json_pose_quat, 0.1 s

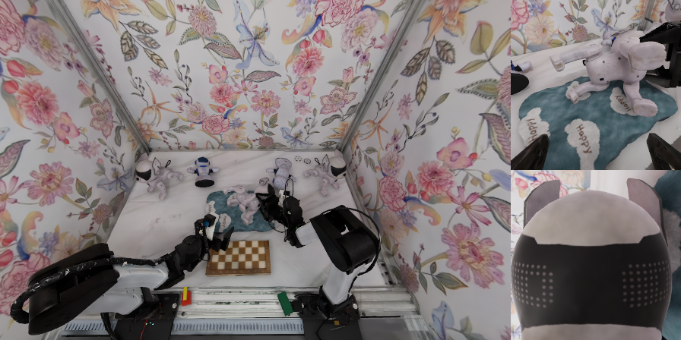R 367 -72 89, 68 69 -24, -23 -11 -97, 60. L 257 77 95, 84 -45 -29, -47 -88 0, 96. Camera -52 -59 796, 64 0 -77, 0 -100 0
{"right": {"position": [0.367, -0.072, 0.089], "rotation": [0.581, -0.715, 0.330, -0.207], "gripper": 0.060}, "left": {"position": [0.257, 0.077, 0.095], "rotation": [0.144, 0.778, -0.197, 0.578], "gripper": 0.096}}

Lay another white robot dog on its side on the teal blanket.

{"right": {"position": [0.368, -0.070, 0.097], "rotation": [0.622, -0.684, 0.291, -0.244], "gripper": 0.020}, "left": {"rotation": [0.144, 0.779, -0.198, 0.578], "gripper": 0.097}}
